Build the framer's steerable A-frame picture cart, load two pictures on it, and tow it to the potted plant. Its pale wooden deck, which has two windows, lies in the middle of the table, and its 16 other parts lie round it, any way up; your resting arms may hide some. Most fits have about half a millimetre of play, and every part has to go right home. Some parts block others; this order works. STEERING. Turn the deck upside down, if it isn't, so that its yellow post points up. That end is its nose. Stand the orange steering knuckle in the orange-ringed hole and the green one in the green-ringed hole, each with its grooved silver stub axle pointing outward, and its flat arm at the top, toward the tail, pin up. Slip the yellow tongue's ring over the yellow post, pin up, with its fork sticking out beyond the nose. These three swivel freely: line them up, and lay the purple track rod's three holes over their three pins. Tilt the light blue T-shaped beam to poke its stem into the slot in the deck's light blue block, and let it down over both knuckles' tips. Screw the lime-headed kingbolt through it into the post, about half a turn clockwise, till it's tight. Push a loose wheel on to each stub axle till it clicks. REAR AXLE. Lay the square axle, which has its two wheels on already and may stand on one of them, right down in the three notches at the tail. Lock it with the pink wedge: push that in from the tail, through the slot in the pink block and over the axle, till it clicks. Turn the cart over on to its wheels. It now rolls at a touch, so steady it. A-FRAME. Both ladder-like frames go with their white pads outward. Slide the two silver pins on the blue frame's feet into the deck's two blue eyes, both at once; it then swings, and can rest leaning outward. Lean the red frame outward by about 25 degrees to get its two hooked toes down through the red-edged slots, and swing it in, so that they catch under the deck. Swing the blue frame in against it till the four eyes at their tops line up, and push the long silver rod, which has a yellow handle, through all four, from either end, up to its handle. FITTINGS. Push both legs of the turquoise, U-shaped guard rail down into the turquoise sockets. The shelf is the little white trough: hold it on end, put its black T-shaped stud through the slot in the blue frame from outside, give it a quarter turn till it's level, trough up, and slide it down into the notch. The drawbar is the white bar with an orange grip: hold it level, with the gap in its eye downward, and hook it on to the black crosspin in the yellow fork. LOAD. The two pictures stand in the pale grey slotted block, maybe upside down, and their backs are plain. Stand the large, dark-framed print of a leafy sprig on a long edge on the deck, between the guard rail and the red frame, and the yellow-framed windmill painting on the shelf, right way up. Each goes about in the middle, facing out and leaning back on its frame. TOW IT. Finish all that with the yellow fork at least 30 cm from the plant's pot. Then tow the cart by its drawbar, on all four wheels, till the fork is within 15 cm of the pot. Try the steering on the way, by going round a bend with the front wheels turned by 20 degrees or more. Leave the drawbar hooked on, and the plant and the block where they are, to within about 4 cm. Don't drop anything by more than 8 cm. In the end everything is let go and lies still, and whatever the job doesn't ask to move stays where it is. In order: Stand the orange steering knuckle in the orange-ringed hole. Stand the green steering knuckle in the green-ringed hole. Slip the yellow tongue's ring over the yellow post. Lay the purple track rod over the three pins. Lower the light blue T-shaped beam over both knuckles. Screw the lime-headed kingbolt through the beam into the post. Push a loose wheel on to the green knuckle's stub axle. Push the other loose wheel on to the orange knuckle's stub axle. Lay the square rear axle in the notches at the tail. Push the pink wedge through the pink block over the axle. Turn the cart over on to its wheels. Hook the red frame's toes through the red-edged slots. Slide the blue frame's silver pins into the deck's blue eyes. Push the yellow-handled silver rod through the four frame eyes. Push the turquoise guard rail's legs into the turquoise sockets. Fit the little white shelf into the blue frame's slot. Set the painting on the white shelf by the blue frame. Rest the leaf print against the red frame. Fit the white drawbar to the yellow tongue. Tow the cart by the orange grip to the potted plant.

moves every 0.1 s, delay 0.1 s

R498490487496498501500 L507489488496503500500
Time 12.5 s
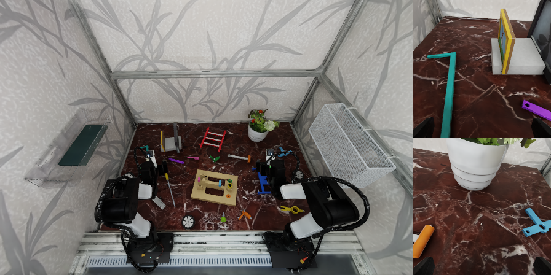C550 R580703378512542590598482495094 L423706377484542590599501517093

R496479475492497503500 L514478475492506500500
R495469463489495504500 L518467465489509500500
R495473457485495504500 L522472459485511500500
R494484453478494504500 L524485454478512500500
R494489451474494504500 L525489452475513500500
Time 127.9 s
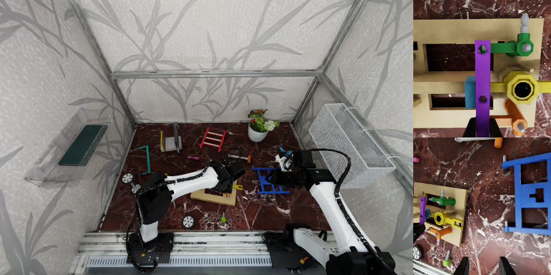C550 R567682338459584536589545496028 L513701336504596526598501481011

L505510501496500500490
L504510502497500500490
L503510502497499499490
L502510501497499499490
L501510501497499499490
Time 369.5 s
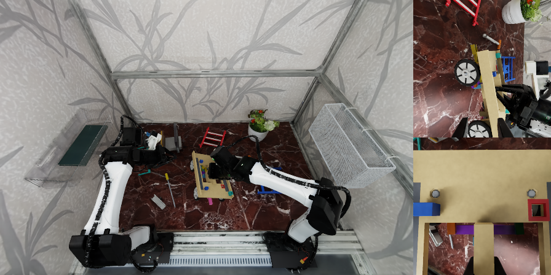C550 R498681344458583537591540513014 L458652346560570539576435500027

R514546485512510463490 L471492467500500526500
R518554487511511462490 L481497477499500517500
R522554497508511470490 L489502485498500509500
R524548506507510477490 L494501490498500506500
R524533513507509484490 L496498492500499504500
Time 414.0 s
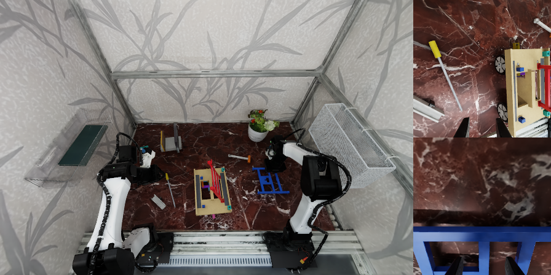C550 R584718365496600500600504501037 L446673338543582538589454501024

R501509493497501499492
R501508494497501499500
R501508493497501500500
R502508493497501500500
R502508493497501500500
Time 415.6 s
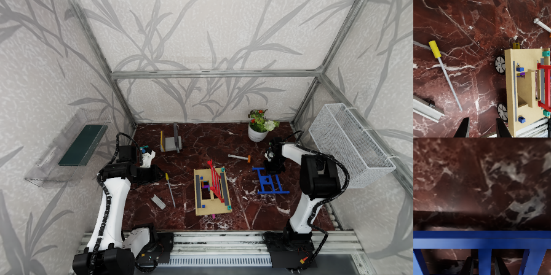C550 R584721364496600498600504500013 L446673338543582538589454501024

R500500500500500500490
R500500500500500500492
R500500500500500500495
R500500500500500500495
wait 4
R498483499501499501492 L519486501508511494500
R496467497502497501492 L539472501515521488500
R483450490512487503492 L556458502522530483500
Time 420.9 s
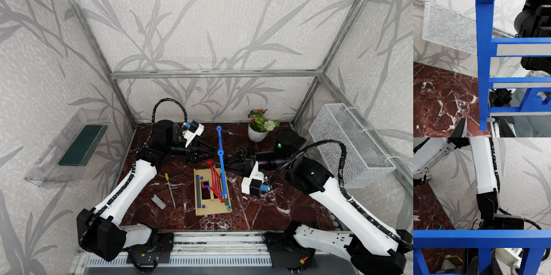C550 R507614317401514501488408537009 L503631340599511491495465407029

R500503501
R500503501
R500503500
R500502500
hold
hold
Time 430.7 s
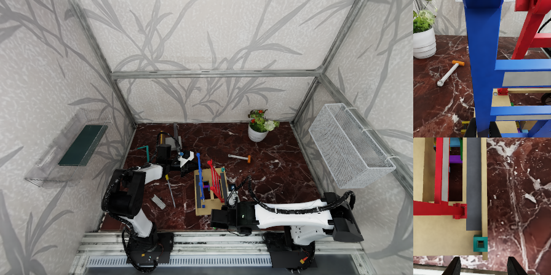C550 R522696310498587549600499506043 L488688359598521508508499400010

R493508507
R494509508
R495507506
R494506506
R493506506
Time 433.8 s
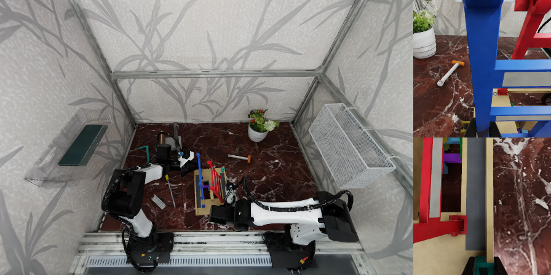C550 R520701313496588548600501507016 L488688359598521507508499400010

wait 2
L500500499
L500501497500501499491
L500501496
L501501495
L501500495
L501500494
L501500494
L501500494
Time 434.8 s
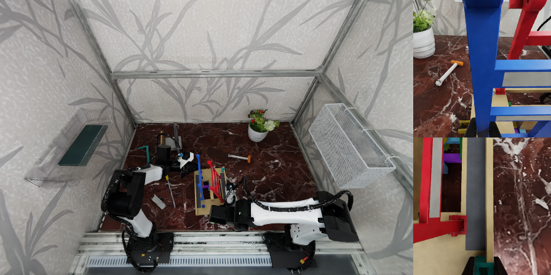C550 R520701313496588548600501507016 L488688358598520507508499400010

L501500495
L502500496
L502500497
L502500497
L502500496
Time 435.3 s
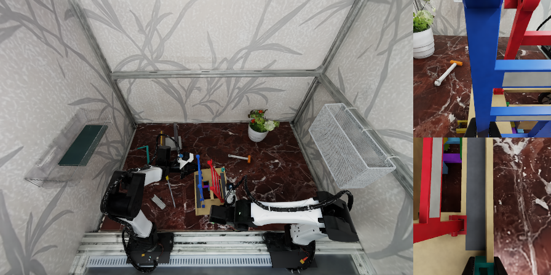C550 R520701313496588548600501507016 L488688357598520507508499400010

L502500495
L502500494
L501500495
L501500496
L501500496
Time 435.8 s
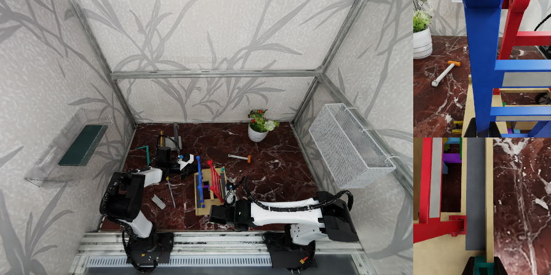C550 R521701313496588548600500507016 L488688355598520507507499400009

L501500497
L501500498
hold
hold
hold
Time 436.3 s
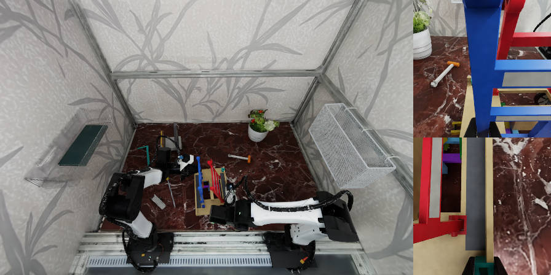C550 R521701313497588548600500507016 L488688355598520507507499400009

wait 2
L500501498
L500501496
L500501495
L500501494
L500501495
L500501494
L500501494
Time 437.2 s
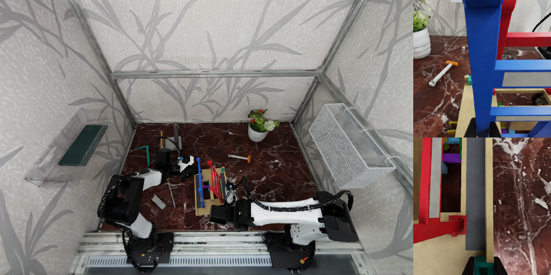C550 R521701313496588548600500507016 L488688353598520507508499400009

L500501494
L500501495
L500501495
L500501495
L500501496
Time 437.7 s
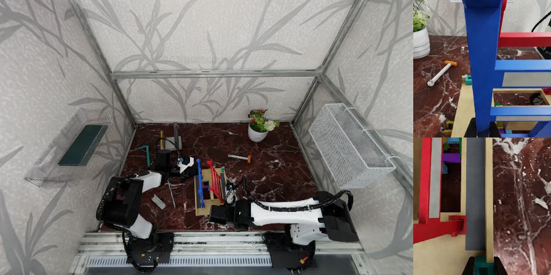C550 R521701313497588548600500507016 L488688352598520508508500400009

L501502496
L501502496
L501502496
L501502496
L501502496
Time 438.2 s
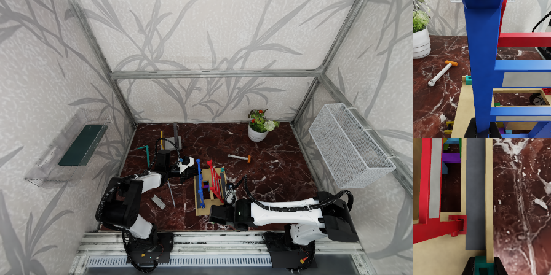C550 R521701313497588548600500507016 L488688351598520508509500400009

L501502496
L501502496
L501502496
L503502498499501505491
L505502500499500510491
L506502502499500512491
L507502503498500515491
L507503504498500516491
L506502505499499516491
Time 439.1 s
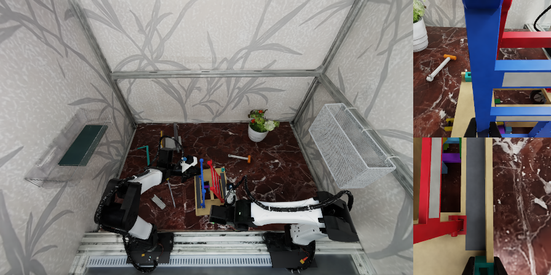C550 R521701313497588548600500507016 L490688352595530507508499400010

L503502504499499512491
L501502504499499508491
L500502503500499505491
L499501503500499504491
L499501504501499503491
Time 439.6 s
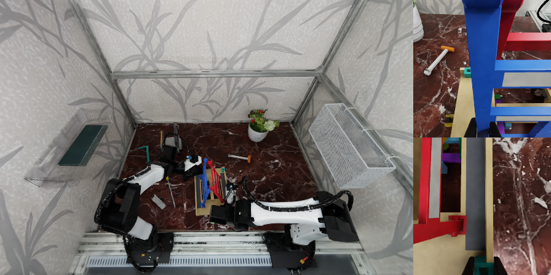C550 R521701313497588548600500506016 L491688352592540507508499400009

L500500504501499503491
L500500504
L499500504
L499501503
L499501503
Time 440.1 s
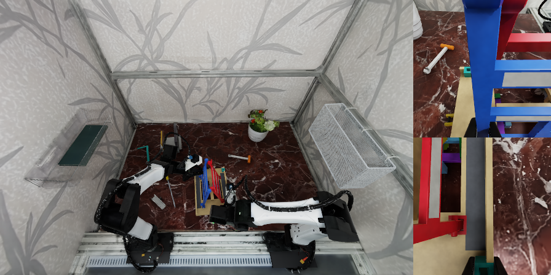C550 R521701313497588548600500506016 L492688352591542506508499400009

L499500503
L499500503
L499500503
L499500503
L499500503
L499500503
L499500503
L499500502
L499500502
L499500502
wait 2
L499500502
L498500502
L498500502500500500516
L498500502500500500516
L498500501500499500513
L499498501
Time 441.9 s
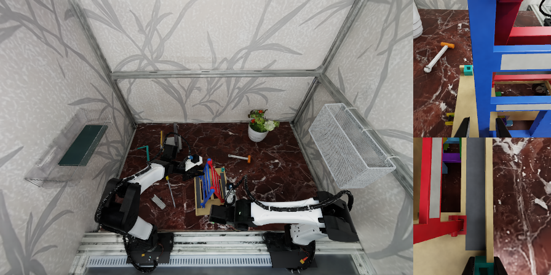C550 R521701313497588548600500507016 L491689352590543507507501400024

L499496500
L499496500
L500496500
L500496499
L493492498
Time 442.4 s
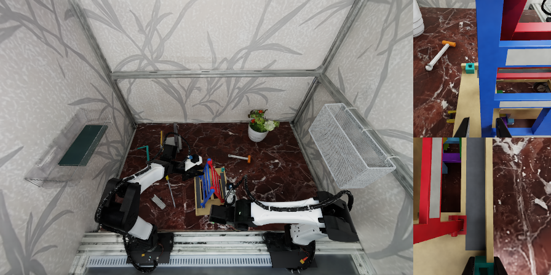C550 R521701313497588548600500507016 L491689353590544507508500400024

L484489497
L478485495
L477482493501503498500
L475489492493498503500
L473498492484491509500
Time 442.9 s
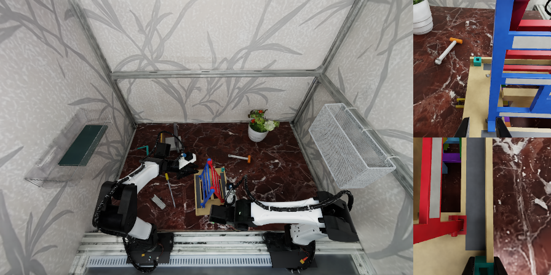C550 R521701313497588548600500507016 L483686354589544511513499401024

L472508493476484514500
L471515495471478518500
L469521498469472520500
L468523499469469521500
L467523501471466521505
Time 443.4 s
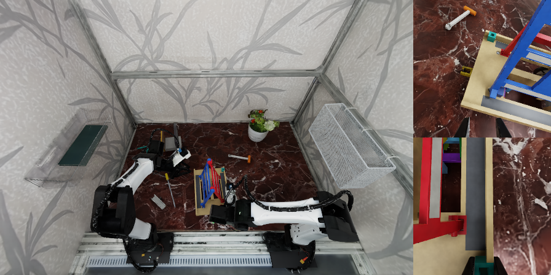C550 R521701313497588548600500507016 L472690354576563516540475412024

L466521502473464521505
L465520503476463520508
L465519504479462520506
L465519504481460519507
L464518505483459520500
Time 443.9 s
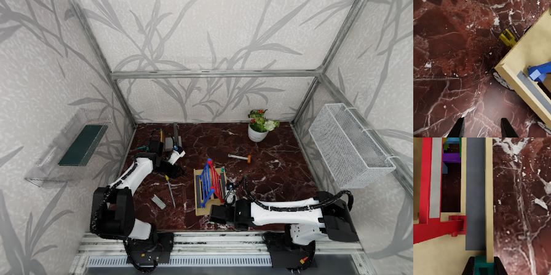C550 R521701313497588548600500507016 L461697355553582521575467443034

L463518505486458520505
L464518505488457520500
L463519505491456520505
L462521506493455520500
L461524506496454520500
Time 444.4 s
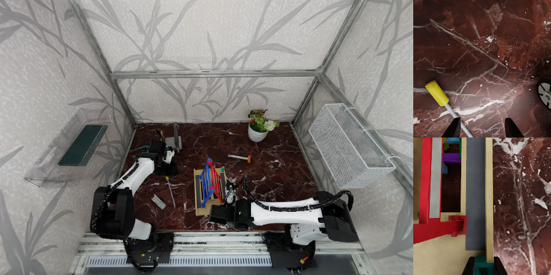C550 R521701313497588548600500507016 L450702357522594526598480492042

L460525505498453521500
L469520502499466516500
L478514499499478512500
L486508497499489508500
L491507496499494506500
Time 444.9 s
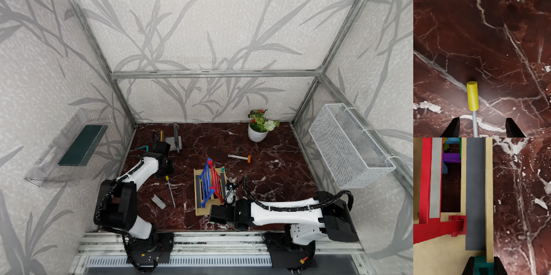C550 R521701313497588548600500507016 L441707360495596528594495535043

L493507495498497505500
L494508494498499505500
L496507494497500504500
L498506495498500503500
L499502498
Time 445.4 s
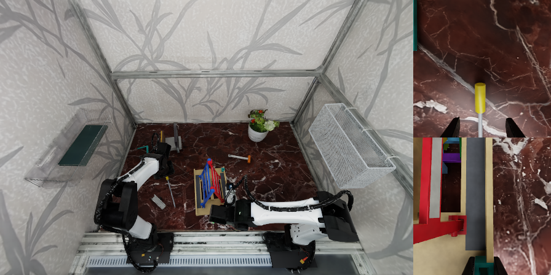C550 R521701313497588548600500507016 L440708359490596527593499537043

L499501498
hold
hold
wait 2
L499508502
L497516505
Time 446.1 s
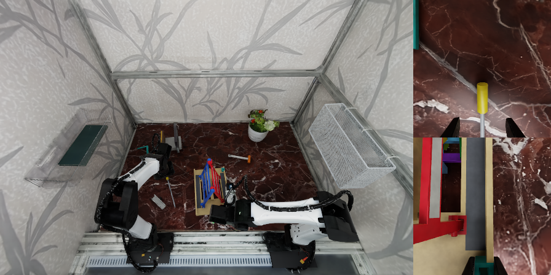C550 R521701313497588548600500507016 L439709358489596527593500537043

L498516505
L499516507
L498513509
L498512510503501500500
L497512509
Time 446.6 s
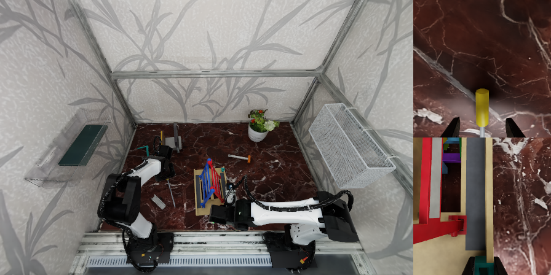C550 R521701313497588548600500507016 L439715359489596525593501537043

L498508508
L497506508
L497506507
L497508506
L497508505501500500491
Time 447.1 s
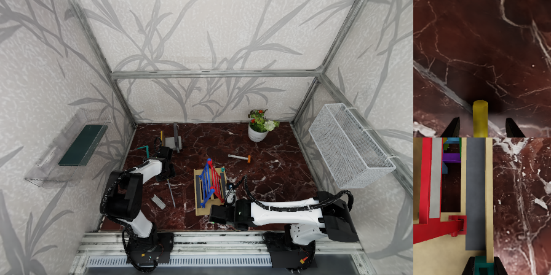C550 R521701313497588548600500507016 L439718360489596527593500537043

L497507505501500500491
L497504504501500500489
L497502504501500500494
L497501503
L497501503
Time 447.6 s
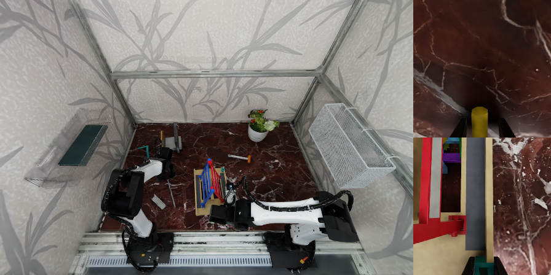C550 R521701313497588548600500507016 L439720361489596527593500537029

L497502502
L498502502
hold
hold
hold
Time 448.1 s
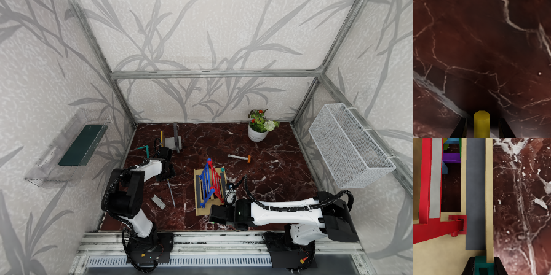C550 R521701313497588548600500507016 L438721361489595528593500537029

hold
L500500500500500500492
L500500500500500500492
L500500500500500500484
L501500500500500499486
L501500499500500499489
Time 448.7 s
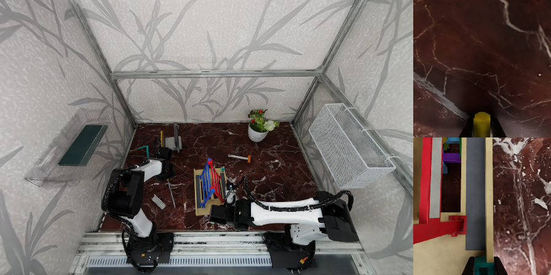C550 R521701313497588548600500507016 L438721362489595528593500537014

L501500499500500500490
L501500499500500500495
L501500499500500500495
L501500499500500499495
hold
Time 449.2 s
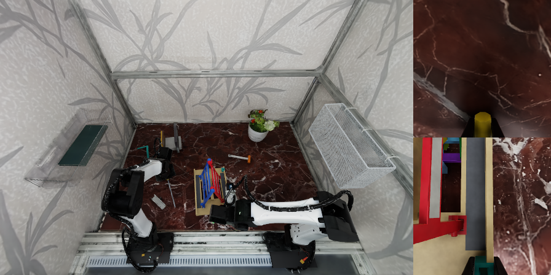C550 R521701313497588548600500507016 L438721362489595528593500537014

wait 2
L502484501
R500500499 L503469502
R500501499500500500516 L513451518504500491490
R500500499500500500516 L522435537509500483490
R501501499499500500511 L532430550513500475490
R502503496497499499500 L536433550512500471490
R502495490496499499500 L542439548510503466490
